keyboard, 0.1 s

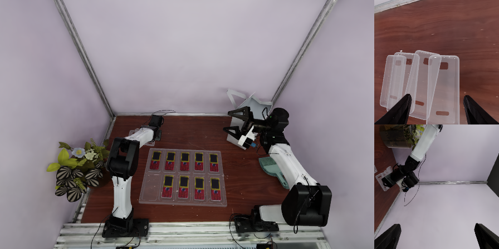R 193 514 456, -99 0 14, 0 -100 2, 94. L -210 839 625, -29 78 55, 95 31 6, 69. Camera 903, 2 76 65, 100 -3 0

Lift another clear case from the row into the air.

-
